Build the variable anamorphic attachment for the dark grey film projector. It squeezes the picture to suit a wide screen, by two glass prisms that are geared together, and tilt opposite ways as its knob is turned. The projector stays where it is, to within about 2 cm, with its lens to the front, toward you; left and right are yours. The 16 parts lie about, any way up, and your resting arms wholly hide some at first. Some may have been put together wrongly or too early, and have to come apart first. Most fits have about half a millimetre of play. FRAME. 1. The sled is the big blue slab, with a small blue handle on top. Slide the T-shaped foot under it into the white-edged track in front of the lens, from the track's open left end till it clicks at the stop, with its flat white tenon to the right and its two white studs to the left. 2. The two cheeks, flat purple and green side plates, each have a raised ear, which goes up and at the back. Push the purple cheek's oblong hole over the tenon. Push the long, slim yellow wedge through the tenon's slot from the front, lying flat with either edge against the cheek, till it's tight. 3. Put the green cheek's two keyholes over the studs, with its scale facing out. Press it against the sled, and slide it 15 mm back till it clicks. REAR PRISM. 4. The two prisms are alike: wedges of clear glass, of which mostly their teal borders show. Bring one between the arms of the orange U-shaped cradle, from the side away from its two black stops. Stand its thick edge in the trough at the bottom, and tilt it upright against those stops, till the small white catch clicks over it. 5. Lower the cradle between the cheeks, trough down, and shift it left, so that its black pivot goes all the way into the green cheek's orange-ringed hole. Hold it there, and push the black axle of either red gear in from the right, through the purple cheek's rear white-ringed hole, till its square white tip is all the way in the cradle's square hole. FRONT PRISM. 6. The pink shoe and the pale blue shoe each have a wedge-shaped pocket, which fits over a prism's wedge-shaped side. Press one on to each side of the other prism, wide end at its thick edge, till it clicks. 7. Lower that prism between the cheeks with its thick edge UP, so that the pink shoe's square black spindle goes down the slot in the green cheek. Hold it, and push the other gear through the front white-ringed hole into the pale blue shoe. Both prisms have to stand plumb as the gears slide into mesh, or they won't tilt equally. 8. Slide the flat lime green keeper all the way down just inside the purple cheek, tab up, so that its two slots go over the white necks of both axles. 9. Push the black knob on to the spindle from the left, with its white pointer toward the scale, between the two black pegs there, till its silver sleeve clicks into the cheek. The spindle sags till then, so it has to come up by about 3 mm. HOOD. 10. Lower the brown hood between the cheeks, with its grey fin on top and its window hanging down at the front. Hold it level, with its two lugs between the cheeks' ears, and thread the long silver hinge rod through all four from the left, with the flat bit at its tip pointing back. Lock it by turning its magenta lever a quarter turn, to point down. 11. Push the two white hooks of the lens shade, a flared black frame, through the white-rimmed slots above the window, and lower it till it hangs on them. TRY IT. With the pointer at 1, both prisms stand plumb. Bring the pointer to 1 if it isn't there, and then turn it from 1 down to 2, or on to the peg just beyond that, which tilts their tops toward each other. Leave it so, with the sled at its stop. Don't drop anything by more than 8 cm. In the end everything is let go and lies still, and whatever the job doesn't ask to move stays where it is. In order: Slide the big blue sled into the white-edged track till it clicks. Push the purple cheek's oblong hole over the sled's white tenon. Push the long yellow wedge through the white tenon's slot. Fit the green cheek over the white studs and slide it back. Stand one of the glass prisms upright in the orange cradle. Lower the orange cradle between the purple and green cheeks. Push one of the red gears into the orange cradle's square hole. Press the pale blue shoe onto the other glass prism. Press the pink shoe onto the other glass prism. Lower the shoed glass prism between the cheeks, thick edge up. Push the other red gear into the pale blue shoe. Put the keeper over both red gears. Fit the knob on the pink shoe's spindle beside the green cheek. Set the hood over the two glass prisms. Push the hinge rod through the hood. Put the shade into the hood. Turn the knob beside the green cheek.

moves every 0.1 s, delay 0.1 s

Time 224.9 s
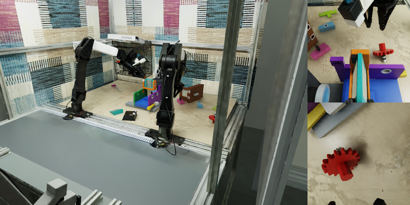C522 R529617562479598500587518546043 L488596598577546456450501413013

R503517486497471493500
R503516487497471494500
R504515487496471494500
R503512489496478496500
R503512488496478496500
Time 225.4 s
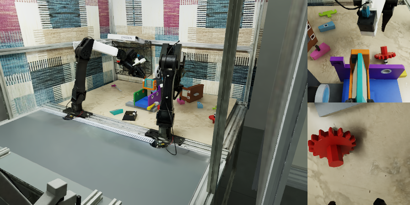C522 R530621560486599495568513572043 L488596598577546456450501413013

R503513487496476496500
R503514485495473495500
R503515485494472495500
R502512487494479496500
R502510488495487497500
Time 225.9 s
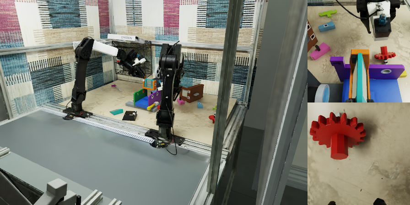C522 R531624558492599492546511588043 L488596598577546456450501413013

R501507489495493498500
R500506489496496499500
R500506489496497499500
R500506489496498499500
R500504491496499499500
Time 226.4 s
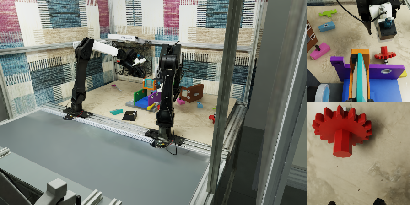C522 R531625557493599490539512591043 L488596598577546456451501413013

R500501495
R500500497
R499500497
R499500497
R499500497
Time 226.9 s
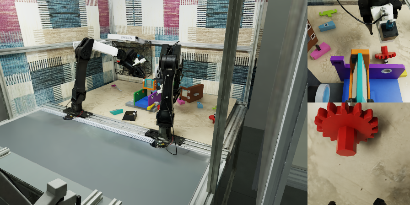C522 R531626556495599488539513591043 L488596598577546457451501413013

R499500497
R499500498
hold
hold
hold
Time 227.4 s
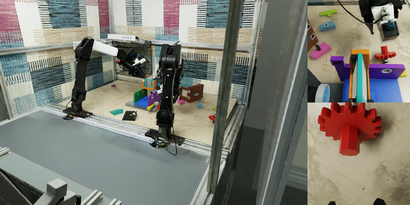C522 R531626556495599487539514591043 L488596598577546457451501413013

hold
R493503502506496503500
R486505503511492507500
R481505506517489509500
R479498514524487510500
R478496520528486510500
R477498522528485510500
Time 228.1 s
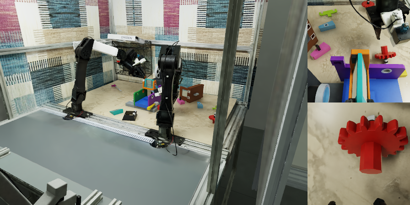C522 R526630552488599493529510595043 L488596598577546457451501413013

R480502522524487509500
R484504523520490507500
R488503523517493505500
R490500522516495503500
R491499519514495503500
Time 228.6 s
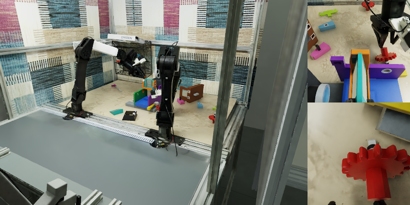C522 R520634553479598507518496598043 L488596598577546457451501413013

R493496516512496503500
R495496516510498502500
R496497516509499502500
R495499515508499502500
R496499513508499502500
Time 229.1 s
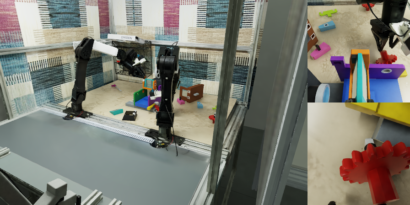C522 R518636555478597512515492599043 L488596598577546457451501413013

R496498512507499502500
R497496511506500502500
R497495512506500502500
R497495511506500502500
R497495511506500502500
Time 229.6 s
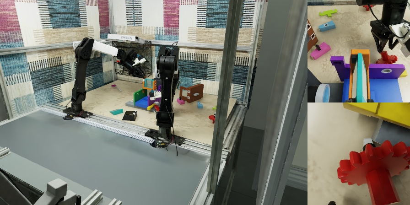C522 R518637556478597513514490598043 L488596598577546457451501413013

R498495509505500502500
R499496506504500501465
R499497504502500501465
R500497502501500500482
R500497501
